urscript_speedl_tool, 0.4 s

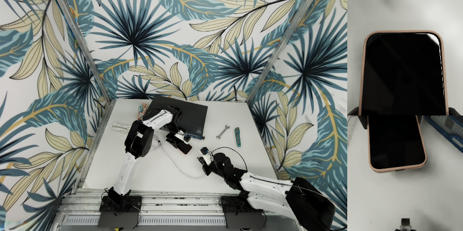R 174 814 328, -52 60 61, 75 -2 66, 9. L 53 815 438, 37 87 -31, -66 1 -76, 74. Camera 875, 2 78 63, 100 -2 0

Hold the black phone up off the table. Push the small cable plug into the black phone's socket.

speedl(in_tool([0.009, -0.005, 0.018, 0.01, 0.00, -0.02]), a=5) # right
rq_move(255) # right
speedl(in_tool([-0.002, -0.004, -0.002, -0.03, 0.00, 0.05]), a=5) # left
rq_move(163) # left
